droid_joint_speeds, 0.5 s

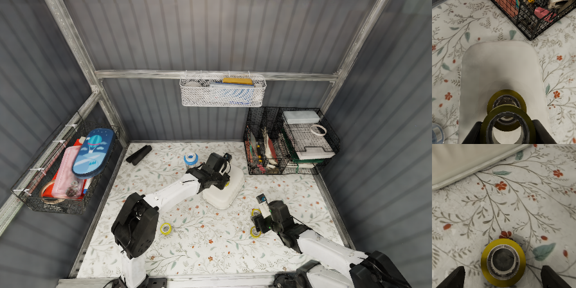R joints 23 69 17 3 0 -1, 257 -187 38, 60 27 -75, 42 -91 1, 72. L joints -39 111 85 -24 -1 1, 402 -21 136, 51 -40 -76, -63 -78 -1, 45. Camera -53 37 871, 67 -3 -74, -3 -100 2

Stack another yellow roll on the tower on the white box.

[0.00, 0.30, -0.03, 0.20, -0.01, 0.00, 0.19, 0.01, 0.09, -0.01, 0.10, 0.01, 0.00, 1.00]
